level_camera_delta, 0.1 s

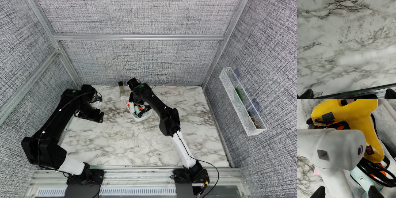R -93 749 592, -23 90 36, 96 27 -8, 48. L -319 675 396, 1 100 9, 97 1 -25, 86. Camera 881, 0 77 63, 100 0 0

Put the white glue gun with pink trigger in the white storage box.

R507481493500499501501 L500500500500500500501
